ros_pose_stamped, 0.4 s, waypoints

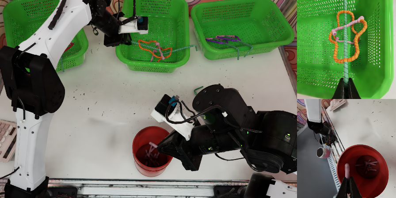R 103 -35 207, 3 71 -70, 81 -42 -40, 5. L 494 62 129, 19 -49 -85, -97 3 -24, 7. Camera -16 15 690, 45 -3 -89, -1 -100 3
right_pose: {position: {x: 0.1034, y: -0.0351, z: 0.2075}, orientation: {x: -0.823, y: -0.416, z: -0.188, w: 0.339}}
right_gripper: {position: 0.0048}
left_pose: {position: {x: 0.4942, y: 0.0618, z: 0.1291}, orientation: {x: 0.647, y: -0.712, z: 0.255, w: 0.095}}
left_gripper: {position: 0.0067}

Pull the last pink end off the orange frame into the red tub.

right_pose: {position: {x: 0.1095, y: -0.0311, z: 0.2070}, orientation: {x: -0.828, y: -0.406, z: -0.196, w: 0.334}}
right_gripper: {position: 0.0008}
left_pose: {position: {x: 0.5004, y: 0.0664, z: 0.1139}, orientation: {x: 0.654, y: -0.706, z: 0.261, w: 0.071}}
left_gripper: {position: 0.0046}
